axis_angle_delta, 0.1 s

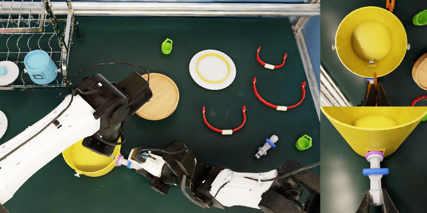R 203 7 33, 28 72 -64, 93 -36 0, 19. L 244 96 160, 8 13 -99, 92 -39 3, 4. Camera -4 4 866, 43 -6 -90, -3 -100 5

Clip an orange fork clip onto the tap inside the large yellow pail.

right position: 0.2 -0.1 0.0; rotation: 0.30 -0.07 -0.95 0.2; gripper: 0.6
left position: -0.1 0.9 -1.8; rotation: 0.82 -0.06 0.57 3.7; gripper: 0.0
